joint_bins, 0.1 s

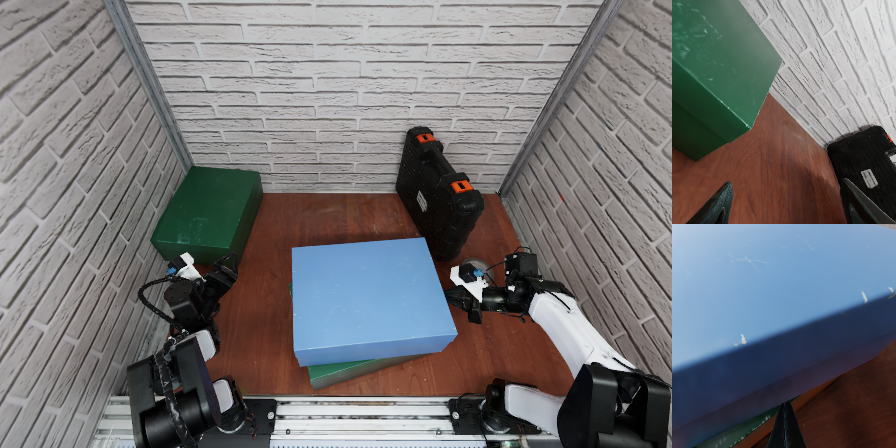R joints -9 68 41 -47 -63 -72, 233 -194 170, 27 86 -44, 95 -31 -1, 0. L joints 26 72 13 48 34 -46, 334 360 155, 97 -15 -17, 4 -61 79, 74. Camera -121 73 883, 63 -1 -78, 0 -100 1

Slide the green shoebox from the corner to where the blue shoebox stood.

128 128 128 128 128 128 0 129 138 131 134 122 116 206
